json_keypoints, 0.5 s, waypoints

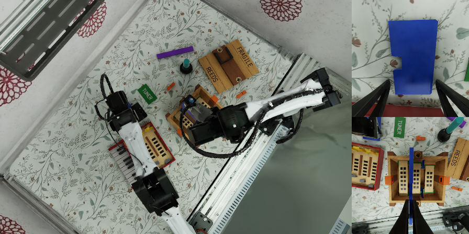R 226 -60 170, 33 -6 -94, -17 -99 1, 6. L 479 77 17, 23 -7 -97, -29 -96 0, 89. Camera 219 106 985, 11 -15 -98, -81 -59 0
{"right": {"points": [186.9, -52.0, 283.6, 228.1, -47.1, 170.3, 223.8, -72.4, 170.5]}, "left": {"points": [451.6, 85.7, 133.3, 463.7, 25.5, 16.8, 495.0, 129.4, 16.9]}}

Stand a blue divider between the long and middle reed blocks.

{"right": {"points": [181.4, -50.7, 281.0, 222.5, -47.6, 167.9, 219.2, -67.4, 167.9]}, "left": {"points": [453.8, 84.2, 131.1, 467.7, 23.0, 15.1, 498.8, 127.9, 15.0]}}
